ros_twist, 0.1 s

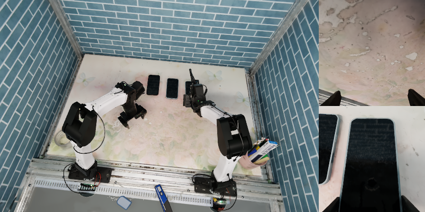R 456 -179 52, 65 5 -76, 9 -100 0, 74. L 266 120 72, -17 -16 -97, 70 -71 -1, 89. Camera -128 -24 988, 48 3 -88, 10 -100 2

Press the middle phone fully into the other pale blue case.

right_twist: {linear: {x: 0.038, y: -0.009, z: -0.089}, angular: {x: 0.03, y: -0.05, z: 0.01}}
right_gripper: {position: 0.064}
left_twist: {linear: {x: 0.000, y: 0.000, z: 0.000}, angular: {x: 0.00, y: 0.00, z: 0.00}}
left_gripper: {position: 0.090}
